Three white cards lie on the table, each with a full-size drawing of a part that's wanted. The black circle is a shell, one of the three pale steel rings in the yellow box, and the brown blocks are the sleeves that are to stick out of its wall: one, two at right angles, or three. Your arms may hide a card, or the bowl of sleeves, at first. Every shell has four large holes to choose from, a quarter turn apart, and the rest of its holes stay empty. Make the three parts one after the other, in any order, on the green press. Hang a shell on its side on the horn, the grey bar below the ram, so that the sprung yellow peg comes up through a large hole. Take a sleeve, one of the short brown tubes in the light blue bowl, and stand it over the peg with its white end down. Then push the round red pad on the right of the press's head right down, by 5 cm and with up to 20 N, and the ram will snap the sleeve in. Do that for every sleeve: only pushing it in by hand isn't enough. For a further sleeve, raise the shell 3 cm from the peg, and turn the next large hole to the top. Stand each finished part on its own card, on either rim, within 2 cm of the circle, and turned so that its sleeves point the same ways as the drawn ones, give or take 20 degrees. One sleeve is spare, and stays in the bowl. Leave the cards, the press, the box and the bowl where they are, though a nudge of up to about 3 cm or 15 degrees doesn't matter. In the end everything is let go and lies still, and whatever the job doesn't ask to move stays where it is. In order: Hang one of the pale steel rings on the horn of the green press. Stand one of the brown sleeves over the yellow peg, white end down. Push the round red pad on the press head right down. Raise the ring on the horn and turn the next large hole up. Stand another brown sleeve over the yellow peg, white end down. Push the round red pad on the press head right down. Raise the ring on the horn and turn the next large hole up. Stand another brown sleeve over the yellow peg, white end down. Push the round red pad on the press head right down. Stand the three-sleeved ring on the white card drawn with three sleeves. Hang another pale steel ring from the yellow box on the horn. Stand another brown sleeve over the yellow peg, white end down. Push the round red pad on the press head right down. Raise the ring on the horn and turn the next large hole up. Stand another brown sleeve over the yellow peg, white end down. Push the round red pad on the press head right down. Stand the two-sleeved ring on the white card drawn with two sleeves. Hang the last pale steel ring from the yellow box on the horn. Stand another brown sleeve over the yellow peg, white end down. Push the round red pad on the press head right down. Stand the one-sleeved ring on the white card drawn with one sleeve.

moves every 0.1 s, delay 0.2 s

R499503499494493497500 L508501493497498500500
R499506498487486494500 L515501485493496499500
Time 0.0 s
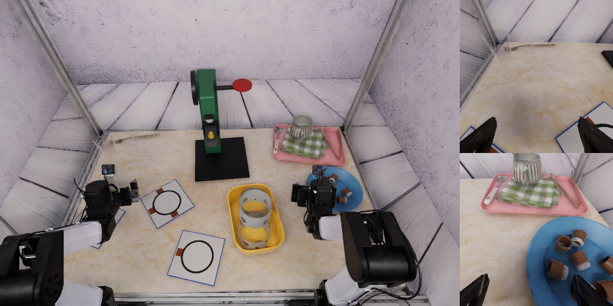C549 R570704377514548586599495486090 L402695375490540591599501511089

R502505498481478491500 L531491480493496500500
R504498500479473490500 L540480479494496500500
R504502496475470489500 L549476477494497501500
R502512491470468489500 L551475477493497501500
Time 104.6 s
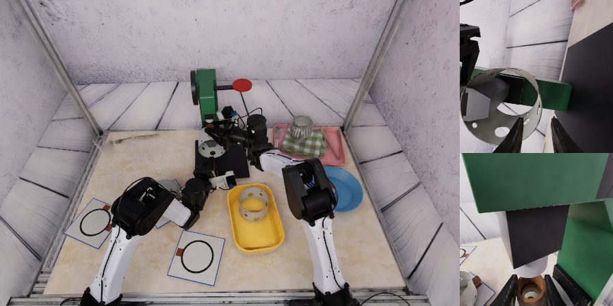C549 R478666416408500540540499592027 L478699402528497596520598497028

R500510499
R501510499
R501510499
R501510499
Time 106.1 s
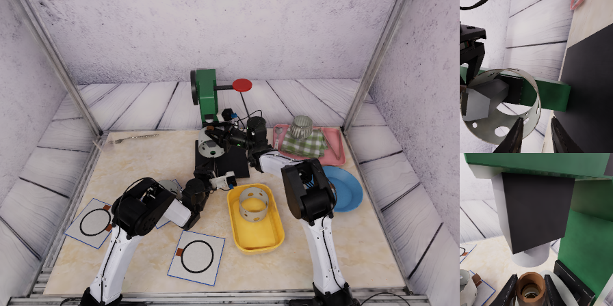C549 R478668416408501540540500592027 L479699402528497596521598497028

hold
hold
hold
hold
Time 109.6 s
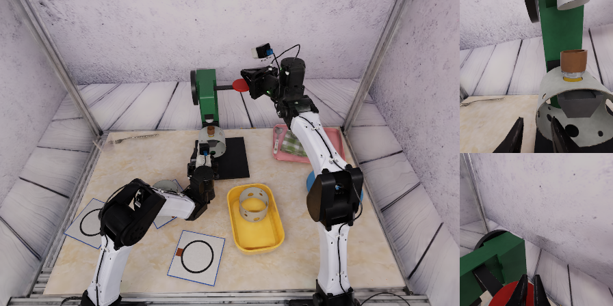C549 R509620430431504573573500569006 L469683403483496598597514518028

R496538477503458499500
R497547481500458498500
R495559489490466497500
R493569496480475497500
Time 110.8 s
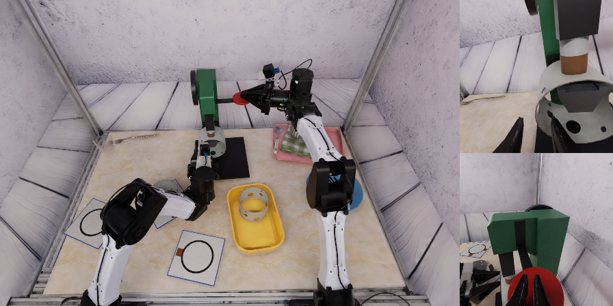C549 R508636425403502523523497597005 L469686403482497598597516518028

R498618517458504493500
R498617517458504493500
R498616517459504493500
R498616517459504493500
R498616517458505493500
R498616517458505493500
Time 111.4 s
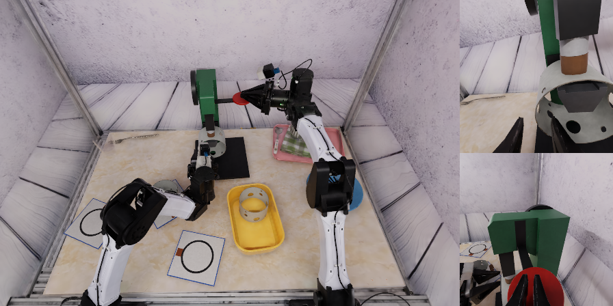C549 R508636425403502523523497597005 L469686403482497598597516518028

R498616517459505493500
R498616517459505493500
R498582513469504495500
R498548510480503497500
R499525506488503498500
R499504502495502500500
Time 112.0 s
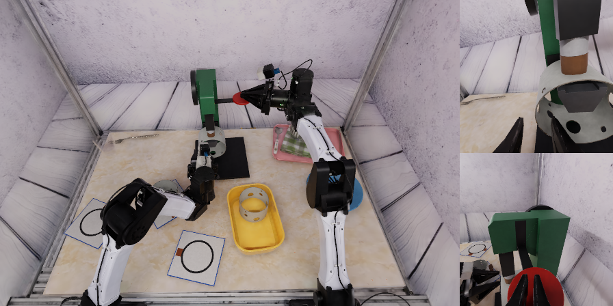C549 R508636424403501523522496597005 L469686403482497598597516518028

R501483503501507501500
R503462504506513503500
R505456511501528504500 L500501504
R508452515497541505500 L499502509500501501500
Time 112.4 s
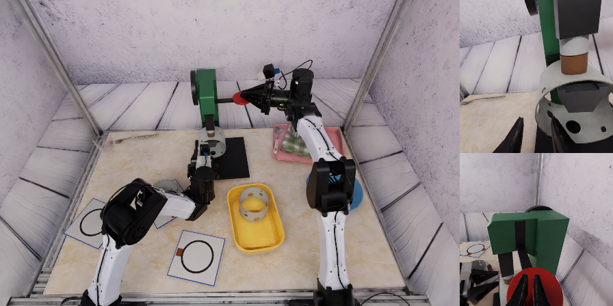C549 R508635425403501524524495597005 L469686403482497598597516518028

R509449512495545504500 L498503511
R511446509495545503500 L498504511
R518445498497536503500 L500503511
R525450489497528502500 L501502511
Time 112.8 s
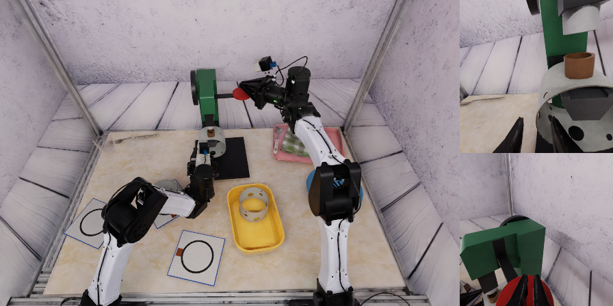C549 R507627428416501554554497584005 L468686406482497598597515519028

R544469474498521495500 L501500510
R558487461498516488500 L499500509499501502500
R568510452494515479500 L500503506
R571519450494515474500 L501505503498501502500
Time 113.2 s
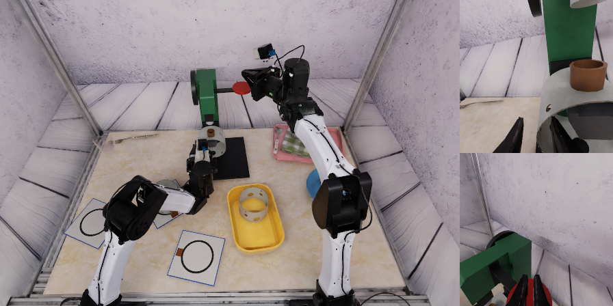C549 R512617423432505573573498568005 L467684409482495598597513519028

R567532451491513469500 L503507500497501503500
R563544451487511466500 L503506500497501503500
R562552455484508463500 L503506500497501503500
R561557455481506461500 L503506500497501503500
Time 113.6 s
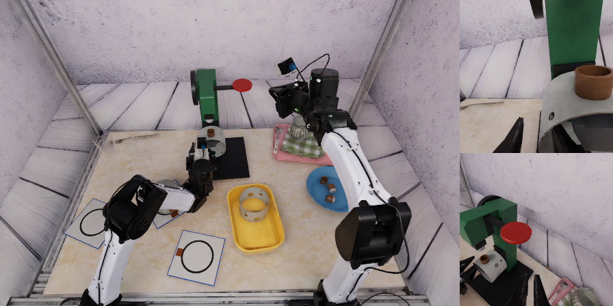C549 R532623407447527580580485558005 L467684410481495598597512519028

R560560460478502460535 L503505500498501502500
R558562463475499460535 L503504500
R557559464474495462518 L502503500
R555556466473492464500 L502501499
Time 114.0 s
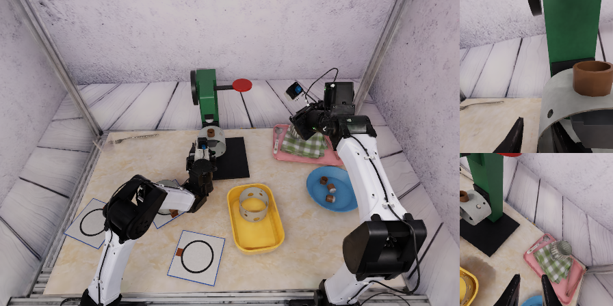C549 R549639396468558574575468558030 L467685410482496598597514519028

R553558467472488468500
R551560467471486471500
R548563468471484476500
R546565469471483479500
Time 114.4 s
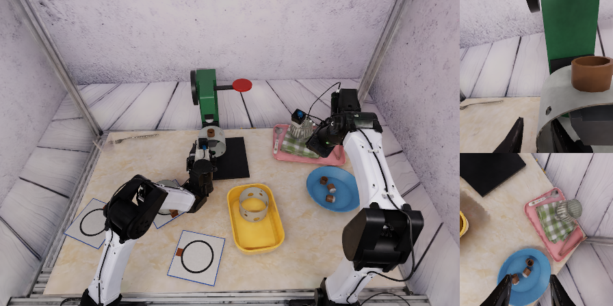C549 R565658388487584552559464573039 L467686410482497598597515518028

R542568472472483484500
R540571474473483487500
R534568482478485490500
R529564489482486493500
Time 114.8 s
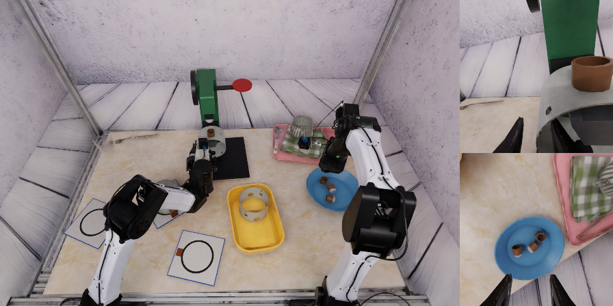C549 R578679381499597525541478588039 L467686410482497598597515518028

R521554494489491496500
R515546496493495498500
R508533490494498500500
R503523488494499501500
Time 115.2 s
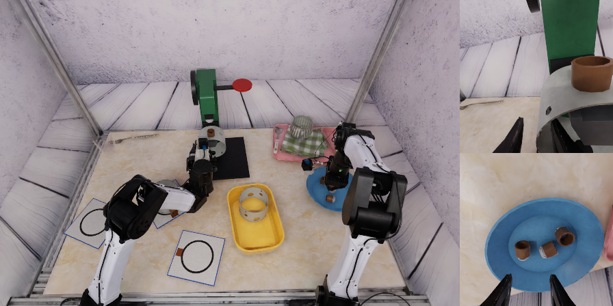C549 R586701378503600506530493595039 L467686410482497598597515518028

R502512489495500501500
R502506491496501501500
R502503492496501501500
R502502492496501501500
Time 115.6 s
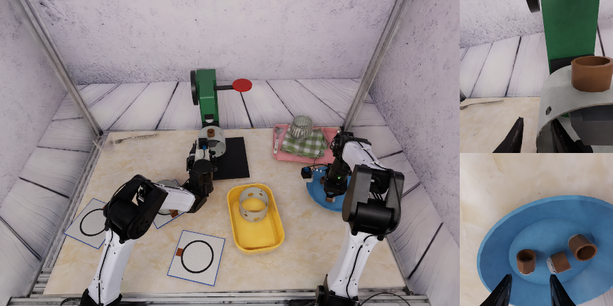C549 R587708377503600503528496596039 L467686410482497598597515518028

R501502491496501501500
R501502491496501501500
R501502492496501501500
R500501492496500501500
R499501494
